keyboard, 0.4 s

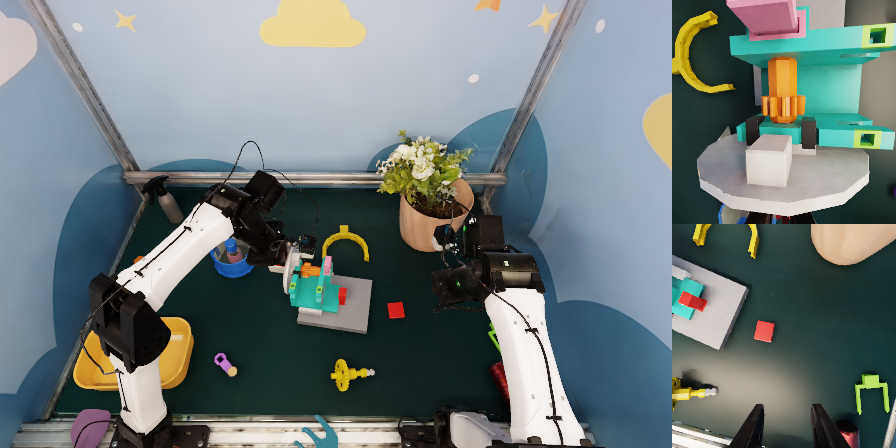R 232 667 373, -10 91 41, 97 -1 26, 36. L -124 705 469, 31 94 11, -17 17 -97, 13. Camera 898, 0 77 63, 100 0 0

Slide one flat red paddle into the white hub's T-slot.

R> x1 L> a6 f2 q1 j2 x1
